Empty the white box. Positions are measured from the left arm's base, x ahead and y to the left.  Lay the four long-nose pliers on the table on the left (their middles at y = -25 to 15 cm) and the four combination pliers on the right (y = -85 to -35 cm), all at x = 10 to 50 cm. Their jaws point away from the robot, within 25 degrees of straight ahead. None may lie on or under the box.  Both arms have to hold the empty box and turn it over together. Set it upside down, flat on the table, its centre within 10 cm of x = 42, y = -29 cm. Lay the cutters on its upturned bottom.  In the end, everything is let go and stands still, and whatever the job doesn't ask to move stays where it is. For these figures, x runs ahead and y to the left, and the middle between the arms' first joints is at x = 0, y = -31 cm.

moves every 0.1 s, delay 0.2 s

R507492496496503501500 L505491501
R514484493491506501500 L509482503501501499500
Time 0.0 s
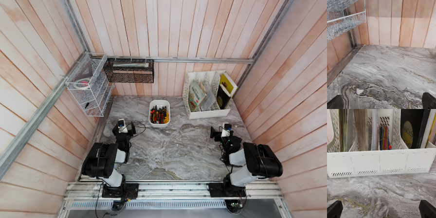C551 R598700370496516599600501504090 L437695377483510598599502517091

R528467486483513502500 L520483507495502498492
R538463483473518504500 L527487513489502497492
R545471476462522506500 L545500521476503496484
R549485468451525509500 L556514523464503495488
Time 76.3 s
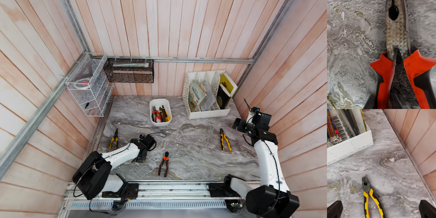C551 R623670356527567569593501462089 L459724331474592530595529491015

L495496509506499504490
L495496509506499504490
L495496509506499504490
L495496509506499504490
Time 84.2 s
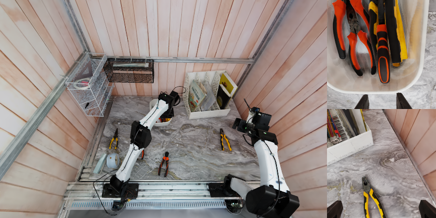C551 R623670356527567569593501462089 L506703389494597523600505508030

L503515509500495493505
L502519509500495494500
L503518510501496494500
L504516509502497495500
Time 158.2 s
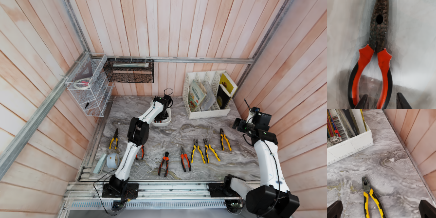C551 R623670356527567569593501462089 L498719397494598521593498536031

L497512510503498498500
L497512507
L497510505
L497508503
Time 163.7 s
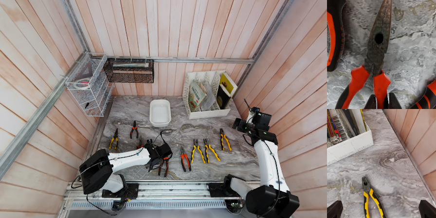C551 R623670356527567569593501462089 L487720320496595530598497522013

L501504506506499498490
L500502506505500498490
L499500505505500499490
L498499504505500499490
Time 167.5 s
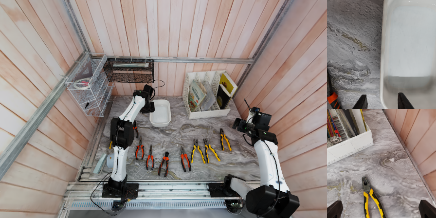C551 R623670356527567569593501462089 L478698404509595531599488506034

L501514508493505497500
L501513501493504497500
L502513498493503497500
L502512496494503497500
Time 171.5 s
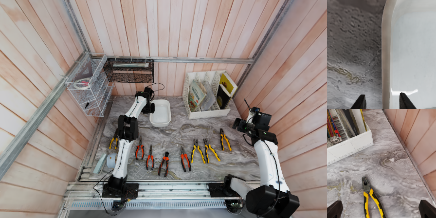C551 R623670356527567569593501462089 L479716412514596523599485502037

L501501500
L501498500
L501495501
L500496501
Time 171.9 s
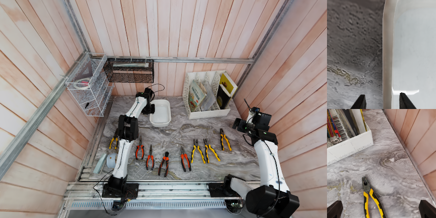C551 R623670356527567569593501462089 L479717411514596523599486502037

L500496501
L500496501
L500496500
L500496500
L500496500
L500496500
L500496500
L500496500
L500496500
L500496500
L500497500
hold
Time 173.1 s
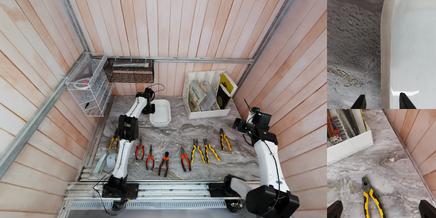C551 R623670356527567569593501462089 L479717412513596523599486502037

hold
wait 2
R491499502505495496500 L500500500500500500495
R482499504509489492500 L500500500500500500495
R469499507516480486500 L500501500500500500490
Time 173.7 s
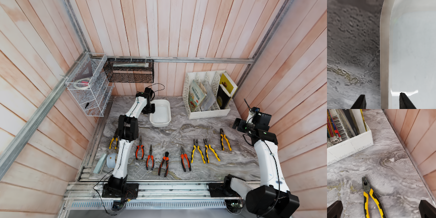C551 R623670356528567569593501462089 L479716412513596524599486502037

R460495512522473481500 L500501500500500500490
R456490516526470477500 L500500500500500500490
R454485519529468476500 L500500500500500500490
R453481520531467475500 L500500500500500500490
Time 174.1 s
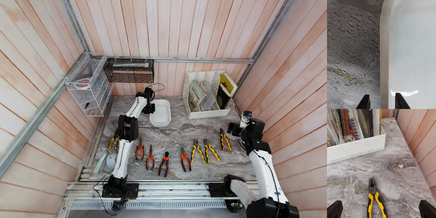C551 R612674356519553583598491483089 L479716412513596524599486502025

R451479519533466475500 L500501500500500500490
R449477517534466475500 L501490498500500500491
R447475515535465475500 L502479497500500500493
R446473514535465475500 L505455493501500499495
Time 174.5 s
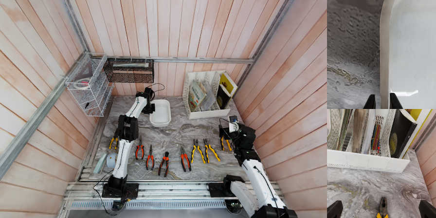C551 R598676361498529596595471511089 L479716412513596524599486502011

R445473512536465475500 L508436490503500499495
R444476509536464475500 L513425475504500498495
R444476505537464475500 L516421462504500497495
R445476501538464475500 L520436446501501498495
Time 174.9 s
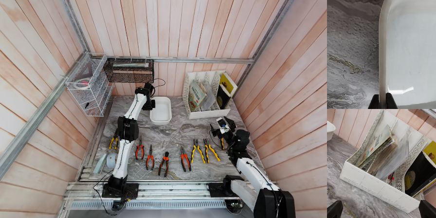C551 R584676367469510595579447531089 L481698411514594530599485501006

R446475498539463476500 L524446442500501498505
R445477500539463476500 L525469444497501499500
R443477502540463476500 L526486452495500500500
R442483502539463476500 L522500463494499501500
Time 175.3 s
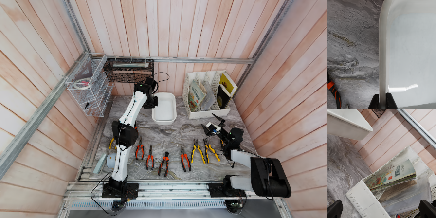C551 R570676371439497579552423537089 L488677392517593531599483497006

R445494501537464476500 L517505470493498502500
R451503501533466477500 L512503480495497502500
R455509501529468478500 L508499485497497501500
R464512499522474482500 L505497489
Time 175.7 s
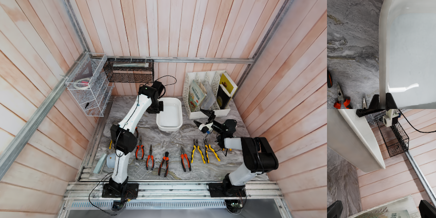C551 R553672376413492549520404520089 L495676380515596525599485496006

R472516498515479486500 L504496491
R484518496507486491500 L502497493
R491517496501492494500 L502500496499499500500
R495513496498495496500 L501502498
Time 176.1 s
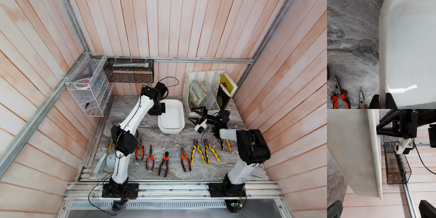C551 R544673378404497528503400500089 L497675377514596524599486498006

R496509498498497498500 L501502500
R497506499498498499500 L501502501
R497504499 L502502501
R497504500 L502502502
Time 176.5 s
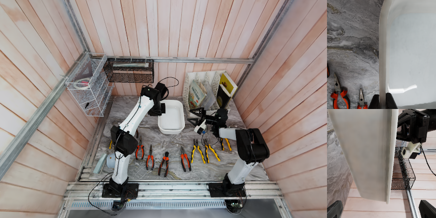C551 R544675377403500526500400500089 L497675376514596524599486498006

R498503500 L502502502
R499503501 L501501502
L501501502
L501501502
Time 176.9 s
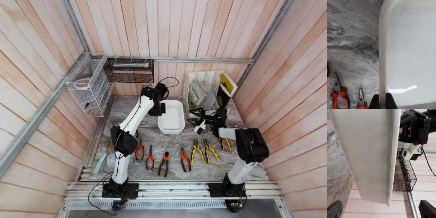C551 R543676377403501525500400501089 L497675376514596524599486499006

L501501502
L501501502
L501502502
L501503501
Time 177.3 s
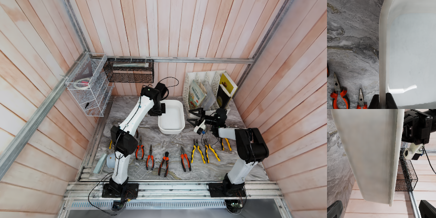C551 R543676377403501525500400502089 L497675376514596524599486499006

L501503501
L501504501
L501503501
hold
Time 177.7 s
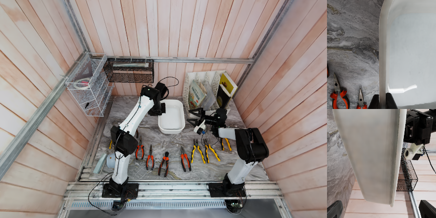C551 R543676377403501525500400502089 L497675377514596524599486499006

hold
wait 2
R492503500501497500500
R484506500502493501500
R475510499503490501500
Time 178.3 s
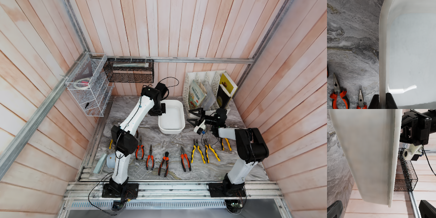C551 R543676377403501524500400502089 L497675377514596524599486499006

R471510498504488501500
R472505497503488501500
R473500497502488501500
R478498497501490500500
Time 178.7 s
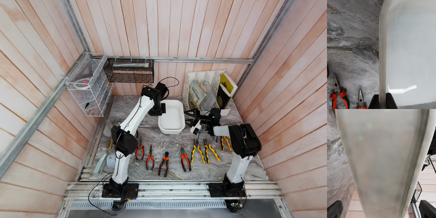C551 R533680377401500513500400499089 L497675377514596524599486499006

R482499497500491500500
R490502498498494499500
R496505498497497499500
R500505499497499499495
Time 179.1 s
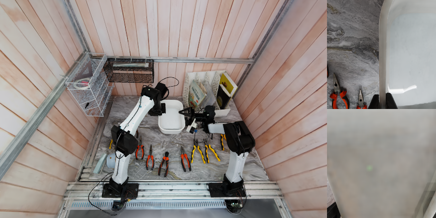C551 R526678377400498503501400495089 L497675377514596524599486499006

R501505499498499499495
R501505499498499499490
R501504499498500499490
R501504500499500500490
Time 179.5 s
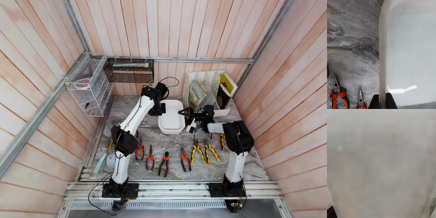C551 R526679377400499501501400497082 L497675377514596524599486499006

R501502500499500500490
R501502500499500500490
R501500500500500500490
R501499500500500500490 L500501500500500500521
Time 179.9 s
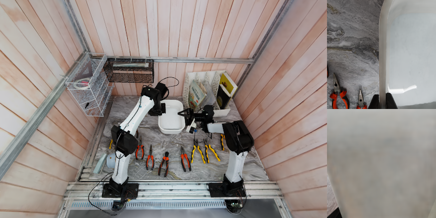C551 R526680377400499501501400498066 L497675377514596524599486499006

R501499500500500500495 L500500499500500500521
R501499500500500500490 L499501500500500500514
R501499500501500500495
R500499500501500500495 L498492497
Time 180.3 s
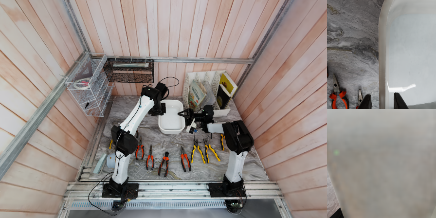C551 R526680377400499501501400498065 L497675377514596524599486499025

R500499500501500500495 L497483494501500500500
R500499500501501500505 L495472491504500498500
L493469488504500498500
L493472490505502497500
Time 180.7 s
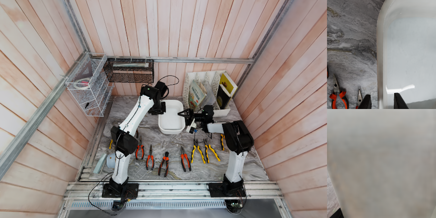C551 R526680377400500501500400499065 L497671377516595527599484498025

L494469495507505495500
R502496499500500500500 L495475507508511494506
R503494499499500500500 L497482520509517493506
R504491498498499500500 L495487535514524491510
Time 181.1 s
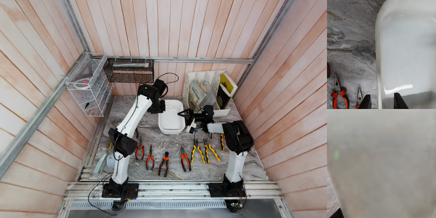C551 R526680377400500501500400498065 L497665376520593530598481494027

R504488497 L496494546517531490508
R505485497498499499500 L497499552526539489513
R506482497 L498500555533545489509
R504483497 L497497550545549490514
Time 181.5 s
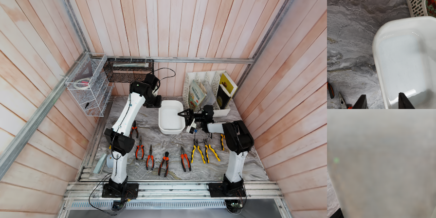C551 R527680377400501501500400502065 L494662387537586536592473470039

R503485497 L497479548558553489510
R501489498 L497470534571554492515
R501488498 L498463526581554494511
R501488498503499501500 L501468506587551499515
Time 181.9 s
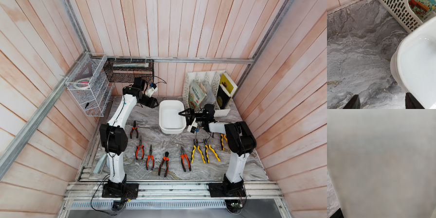C551 R528679376400501501499400504065 L489672400562568539567481428055

R501487499503499501500 L503470495592548502511
R501488499503499501500 L505476478592543506514
R501490500 L506478467593539508509
R500494501 L507480457589533509512
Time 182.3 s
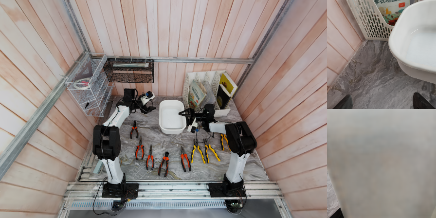C551 R528678376400501500499400503065 L488676400583536543530536412073

R500497501 L507482451585528510508
L506483451575522509508
L504484454566518508505
L502483464552513506505
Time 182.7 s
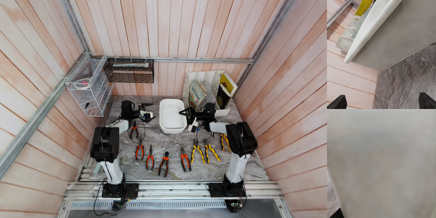C551 R528676376400501500499400501065 L490681386593513534505587451084

L500485472540509505500
L499486483527506503500
L497488489518503502500
L497490493511502501500
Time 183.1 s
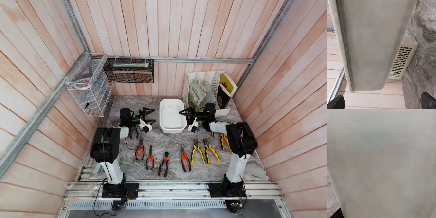C551 R528676376400501500499400501065 L491679378596504527499599488088

L496494494507501501500
L496496494504500500500
L496496495503500500500
L497496496
